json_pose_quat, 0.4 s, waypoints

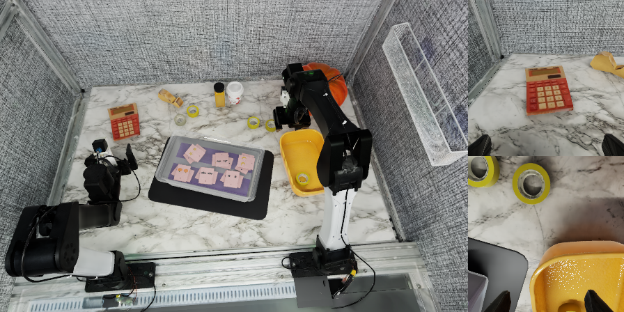R 427 -243 118, 9 4 -100, 5 -100 -4, 60. L 377 337 118, 97 13 -21, 13 -99 -4, 93. Camera -87 -25 889, 47 -3 -88, -6 -100 0
{"right": {"position": [0.427, -0.243, 0.118], "rotation": [0.019, -0.999, -0.024, -0.044], "gripper": 0.060}, "left": {"position": [0.377, 0.337, 0.118], "rotation": [0.057, -0.776, -0.037, -0.627], "gripper": 0.093}}

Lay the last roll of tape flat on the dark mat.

{"right": {"position": [0.282, -0.295, 0.101], "rotation": [0.055, -0.997, -0.057, 0.010]}}
